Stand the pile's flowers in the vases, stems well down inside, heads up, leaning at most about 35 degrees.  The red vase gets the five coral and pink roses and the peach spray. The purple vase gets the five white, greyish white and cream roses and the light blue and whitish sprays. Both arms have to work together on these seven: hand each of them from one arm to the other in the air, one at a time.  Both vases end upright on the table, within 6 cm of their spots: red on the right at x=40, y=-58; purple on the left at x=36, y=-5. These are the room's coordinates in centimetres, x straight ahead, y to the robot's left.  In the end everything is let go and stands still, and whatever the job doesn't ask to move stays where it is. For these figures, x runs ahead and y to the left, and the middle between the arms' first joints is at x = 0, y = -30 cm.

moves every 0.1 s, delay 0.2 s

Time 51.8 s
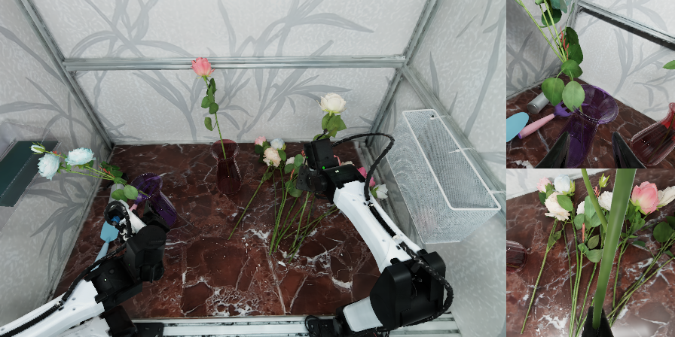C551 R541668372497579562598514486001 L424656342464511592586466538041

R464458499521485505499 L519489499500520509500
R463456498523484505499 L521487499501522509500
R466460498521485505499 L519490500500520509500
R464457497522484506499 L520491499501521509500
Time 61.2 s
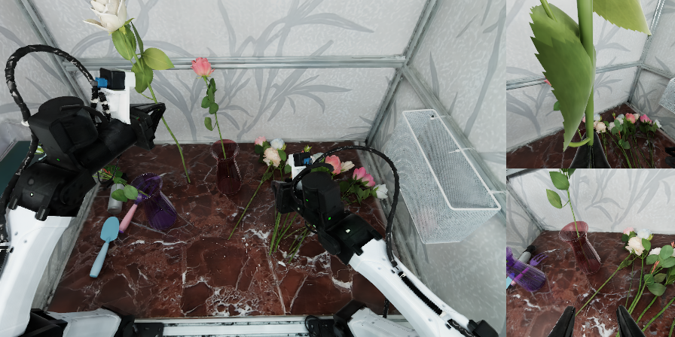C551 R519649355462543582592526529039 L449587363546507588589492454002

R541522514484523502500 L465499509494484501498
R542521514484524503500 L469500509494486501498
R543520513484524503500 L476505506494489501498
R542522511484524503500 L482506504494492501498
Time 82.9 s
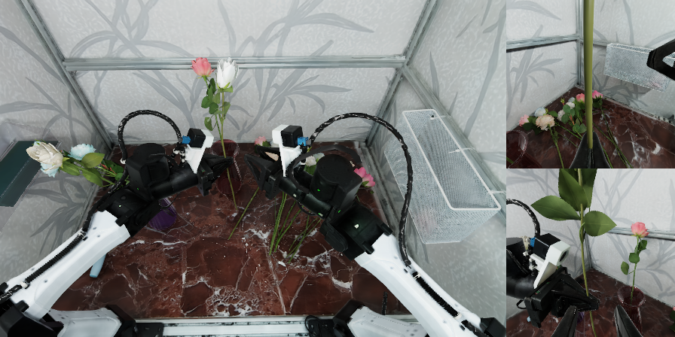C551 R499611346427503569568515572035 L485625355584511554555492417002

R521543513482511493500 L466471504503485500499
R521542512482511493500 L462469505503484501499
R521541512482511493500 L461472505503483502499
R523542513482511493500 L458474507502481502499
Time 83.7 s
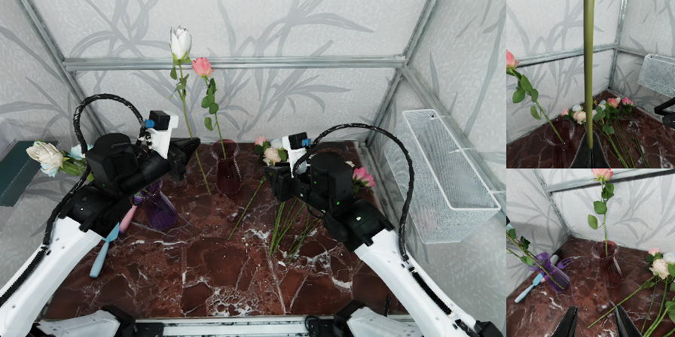C551 R510631353442533574581527552035 L466612360564510576576495436002

R526533511482512493500 L454475505502479503499
R524528510484511494500 L460478503502482503499
R526532510483512494500 L463479503502483503499
R526534509482512493500 L463481503501484504499
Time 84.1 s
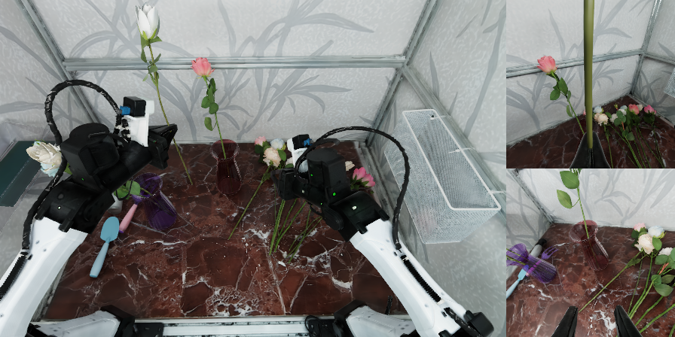C551 R516641357452549573588529538035 L454604363548510587587497452002

R523528507485510494500 L470485503501487504499
R524530508484511494500 L474487503501488504499
R526532508483512493500 L477491504500489504499
R523526507485510494500 L480494504499491504499
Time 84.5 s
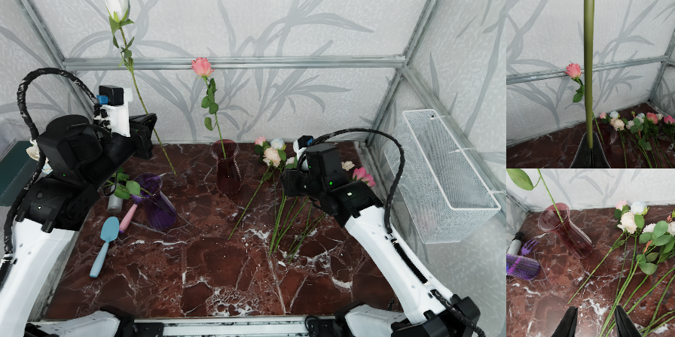C551 R522651361462563568593530524035 L444597364536509593593498465002

R525530507484511493500 L482493503500492503499
R526532507482511493500 L485494501500494503499
R523526506485510494500 L489495500501495503499
R525530506484511493500 L492495500501497503499
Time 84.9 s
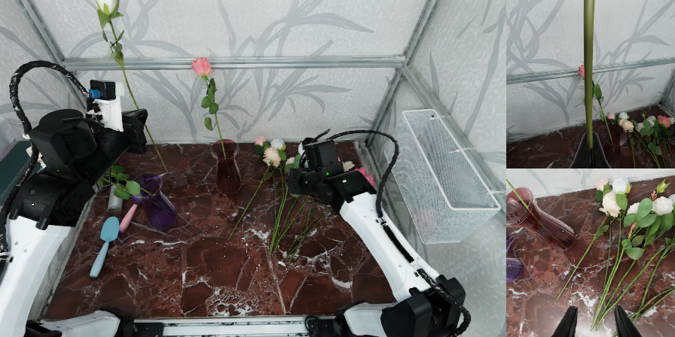C551 R529660365474576559596527508035 L439596366528510596596499472002

R527532505482511493500 L494496499501498502499
R524526505485510493500 L495496499501498502499
R526530505483511493500 L495495499
R527532503481511492500 L496495498
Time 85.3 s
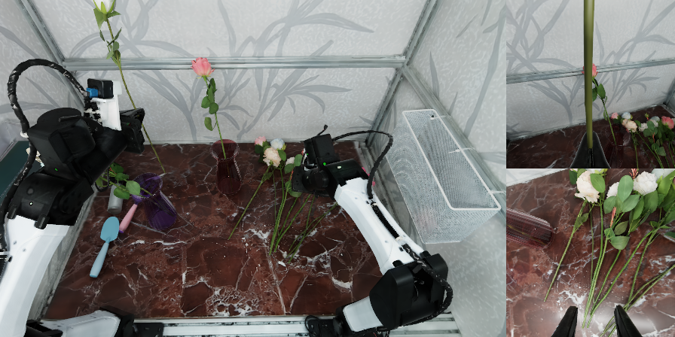C551 R536670369483586549597523494035 L438596366526511596597499474002

R524526503484510493500 L497496499
R525529503483510493500 L497498499
R524528499483510493500 L498499499
R524526501484509493500
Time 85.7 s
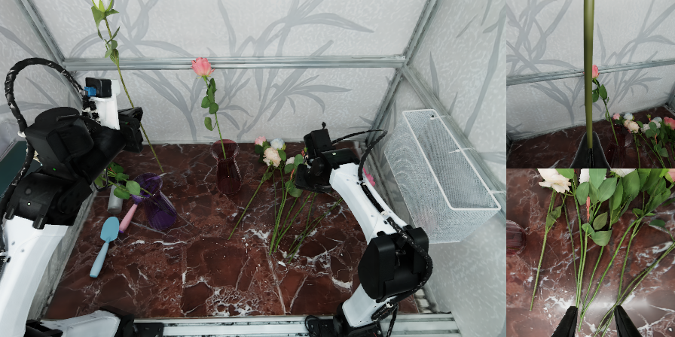C551 R541677372491592538597517483035 L437595366525510596597501475002

R519519497487507494500
R517516495488506494500
R515513495489505495500
R516514497490505495500
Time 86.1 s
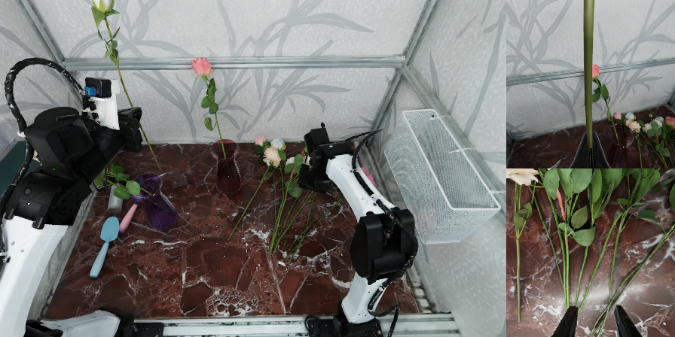C551 R545684374497596527596511474035 L437595366524510596597501476002

R516516495489505495500
R515514493490504495500
R512509493492503496500
R511508493492503496500
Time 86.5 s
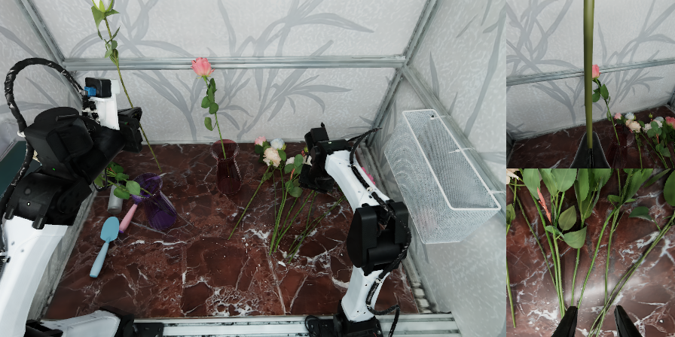C551 R548688376500598522595507469035 L437595366524510597597501476002

R511508494492503496500
R512510495491503495500
R512511493491503496500
R511508492492503496500
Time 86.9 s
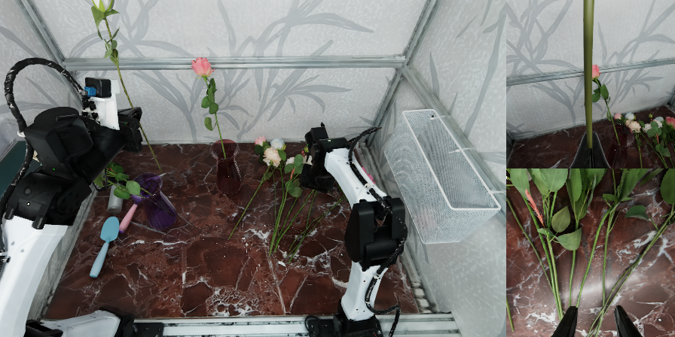C551 R549689376501598518594505467035 L437595366524510597597501476001

R509505491494502496500
R508503491495501497500
R507503492495501497500
R507503492495501497500
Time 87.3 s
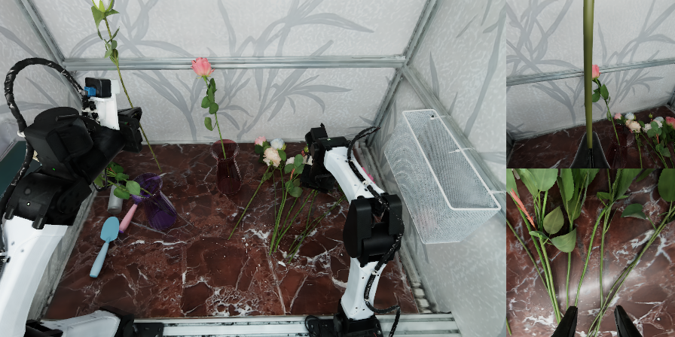C551 R550691377502599516594503465035 L437595366524510597597501476001

R506503493496501497500
R505503495497500498500
R503502497
R501502498
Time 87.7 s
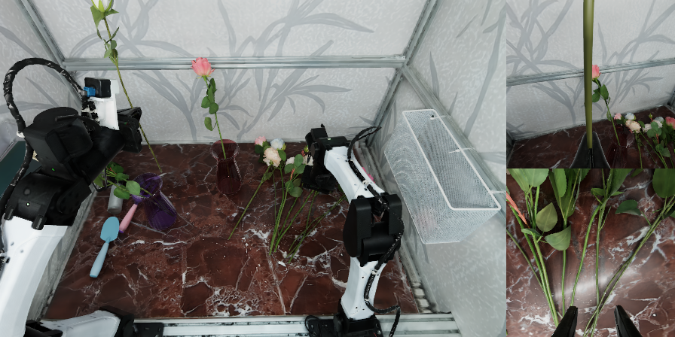C551 R551691375505599513593500464035 L437595366524510597597501476001

hold
hold
hold
R500506502499500501487 L497501501500498500499
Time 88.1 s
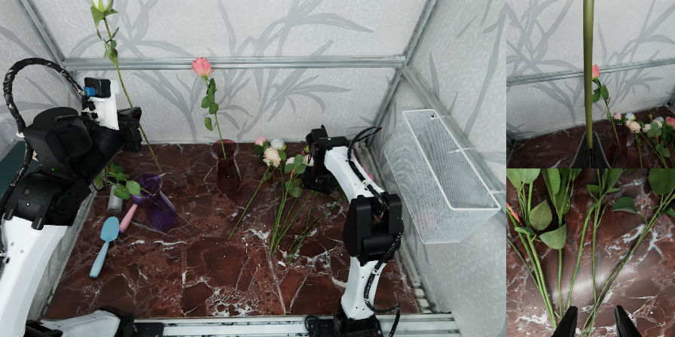C551 R552691375505599511593499464035 L437595366524510597597501476001

R501512504498500501487 L494503502500495500499
R503523508495500502493 L488505503499489500499
R503530511494500503500 L483508504499485500499
R503535515494499504500 L476513506498480499499
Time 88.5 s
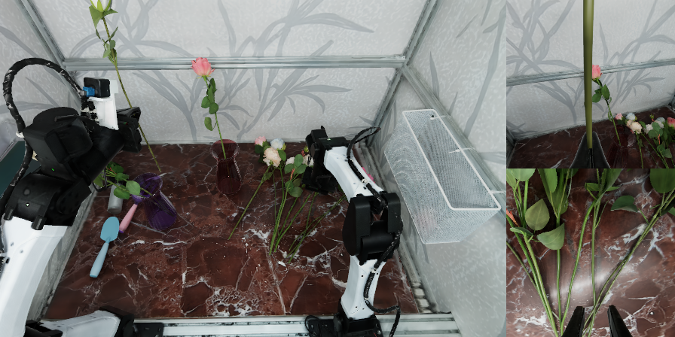C551 R553695375506600508593497464023 L435594366520510597598502479001

R502537517495499506500 L472518507498476499499
R500534516497498506500 L469520509497473499499
R498531514498498505500 L467519510498471499499
R496525510500498504500 L467518509499471498499
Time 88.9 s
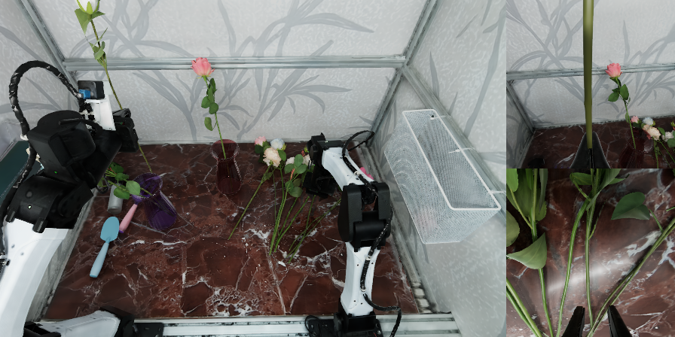C551 R556708378504600498593495463023 L428597366501512599600502499001

R495522509502498504500 L470522510498472499499
R495520507503498504500 L477534511497478499499
R496523503502499503500 L484544510498483499499
R496523500 L491552507498489499499
